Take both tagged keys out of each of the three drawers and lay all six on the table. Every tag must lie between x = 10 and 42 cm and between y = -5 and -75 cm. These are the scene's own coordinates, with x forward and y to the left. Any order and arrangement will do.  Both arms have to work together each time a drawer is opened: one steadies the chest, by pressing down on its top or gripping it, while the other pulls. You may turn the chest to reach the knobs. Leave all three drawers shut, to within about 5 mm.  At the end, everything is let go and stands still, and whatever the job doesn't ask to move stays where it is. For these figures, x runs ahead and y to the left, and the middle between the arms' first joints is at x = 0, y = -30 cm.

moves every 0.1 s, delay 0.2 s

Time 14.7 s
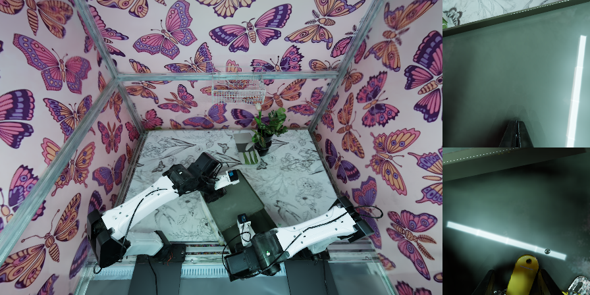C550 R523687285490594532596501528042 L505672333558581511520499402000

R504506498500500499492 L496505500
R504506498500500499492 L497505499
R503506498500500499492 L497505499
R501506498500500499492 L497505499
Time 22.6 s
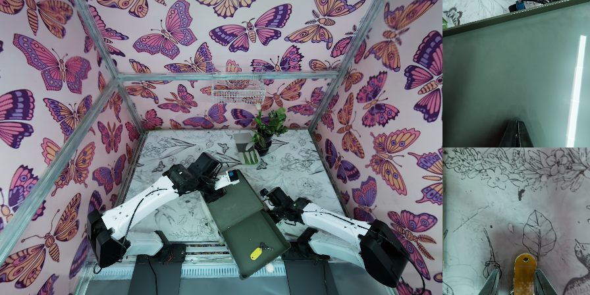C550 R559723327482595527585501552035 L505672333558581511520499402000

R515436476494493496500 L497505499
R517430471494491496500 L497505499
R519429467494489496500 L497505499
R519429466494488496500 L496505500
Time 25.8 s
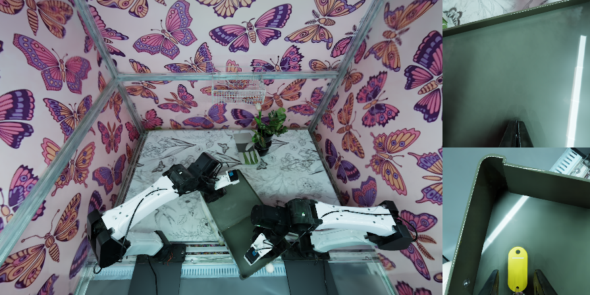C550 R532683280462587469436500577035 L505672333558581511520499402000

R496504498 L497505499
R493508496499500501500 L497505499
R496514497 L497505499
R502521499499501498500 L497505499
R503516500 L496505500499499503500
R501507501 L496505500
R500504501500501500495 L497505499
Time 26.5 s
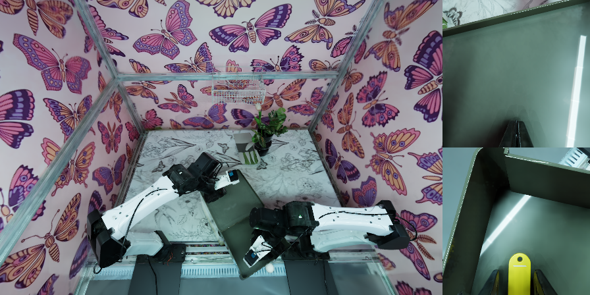C550 R532687279463587468436501577035 L505672333558581511520499402000

R500504500500501499495 L497505499
R501504500500501499492 L497505499
R501504500500501499492 L496505500499499503500
R501503501500501499492 L496505499499499503500
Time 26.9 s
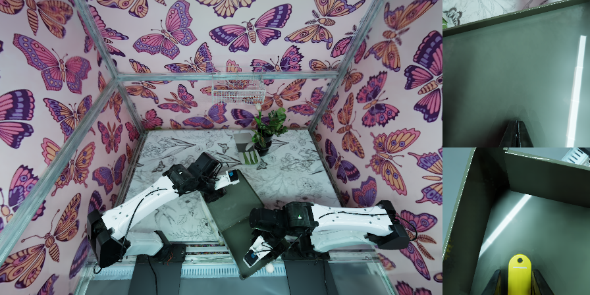C550 R532687279463587468436501577027 L505672333558581511520499402000

R502503500500501499492 L497505499
R502503500500501498492 L497505499
R503503500500501498492 L497505499
R504500500500501497495 L496505500
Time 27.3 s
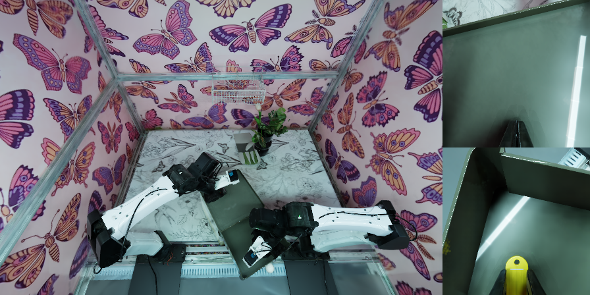C550 R531687279462587468436500577020 L505672333558581511520499402000

R504497500500501497495 L496505500499499503500
R501492500500500498506 L497505499
R500488500 L497505499
R499488500 L497505499
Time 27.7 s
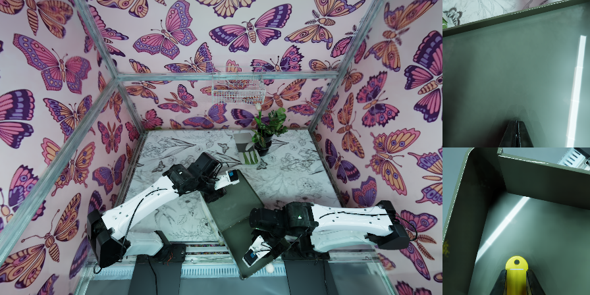C550 R531687279462587468437501578020 L505672333558581511520499402000

R497489500 L496505500
R497491500 L496505499
R496491500 L497505499
R495491500 L497505499
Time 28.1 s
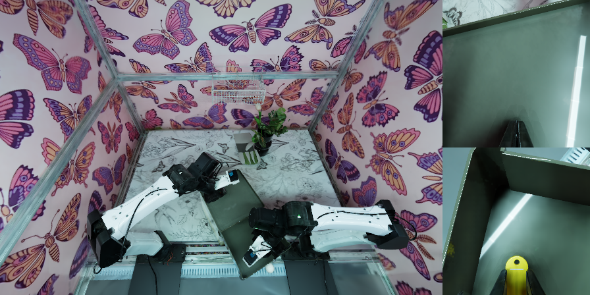C550 R532687279465588468437503578020 L505672333558581511520499402000

R495491500501500503500 L497505499
R496492500 L497505499
R497495501 L497505500
R498497502 L496505500499499503500
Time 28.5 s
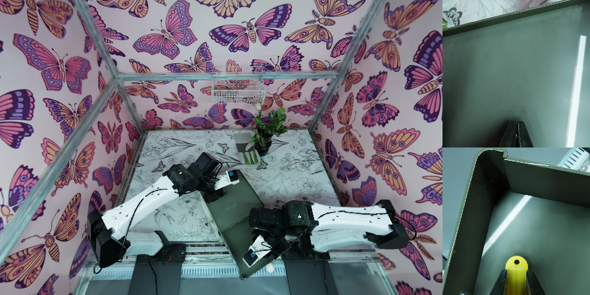C550 R532685279464588468437503577020 L505672333558581511520499402000

R499499502 L496505500
L497505499
L497505499
L497505499
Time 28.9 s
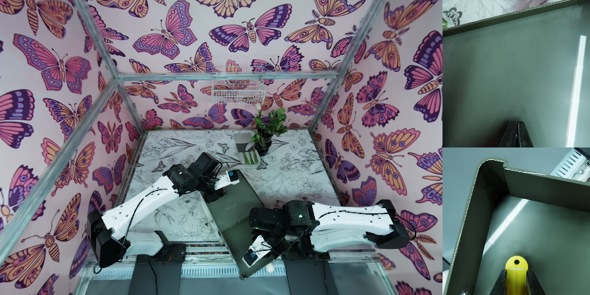C550 R531685279464587468437502577020 L505672333558581511520499402000

L497505499
R510485503499501497500 L497505499
R520469505499501494500 L496505500
R527455520499510495500 L496505500
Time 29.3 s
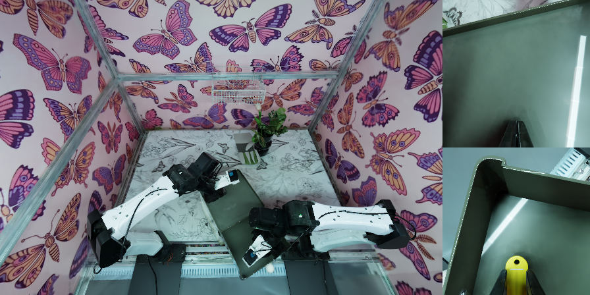C550 R532682280464588469437502578020 L505672333558581511520499402000

R532453533498517496500 L497505499
R536468549498530497500 L497505499
R536479555498538498500 L497505499
R534492558498543499500 L496505499499499503500
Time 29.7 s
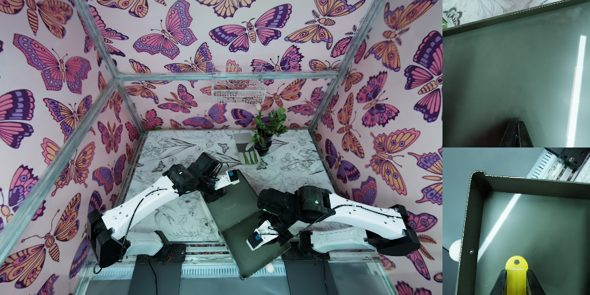C550 R538666295455587482462499592020 L505672333558581511520499402000

R529496559498545500500 L497505499
R524502564499548502500 L496505499
R521506569501550503500 L497505499
R515520572503550505500 L496505500
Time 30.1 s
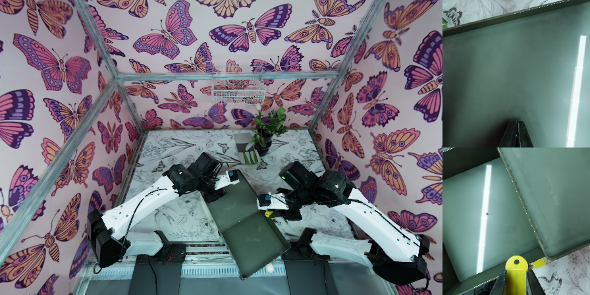C550 R549665315451587507514500599020 L505672333558581511520499402000

R510534574504550505500 L497505499
R501549567504545506500 L497505499
R494554563506542507500 L497505499
R490558558507538507500 L496505500499499503500
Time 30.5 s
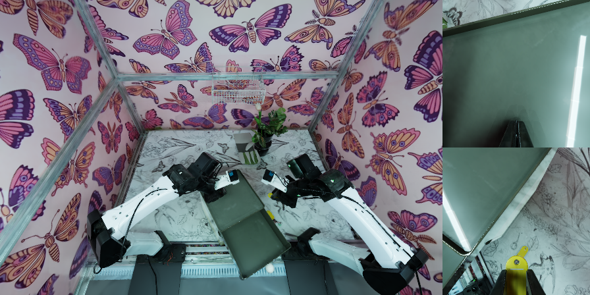C550 R553675331458587526553500584020 L505672333558581511520499402000

R487559556507536507500 L496505500499499503500
R486556552507532507500 L497505499
R487554548507530506500 L497505499
R489546541508525505500 L497505499
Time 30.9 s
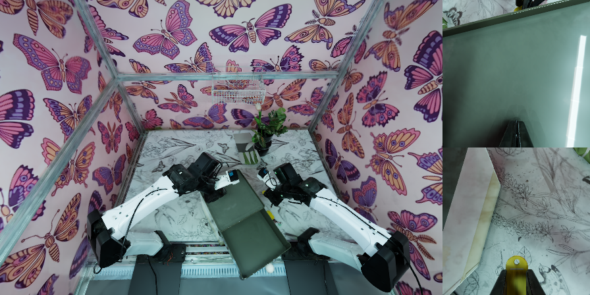C550 R551701344471588537581502559020 L505672333558581511520499402000

R490542534507521505500 L497505499
R493535524506514504500 L496505499
R495532516505508503500 L496505500499499502500
R498524509504504501500 L496505500499499503500
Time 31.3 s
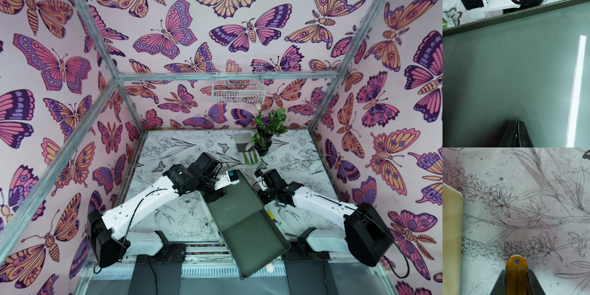C550 R549717350478588541590502544020 L505672333558581511520499402000

R499520504503502500500 L497505499
R500512502503501500516 L497505499
R501508500502501500516 L497505499
R502505500502501500511 L497505499
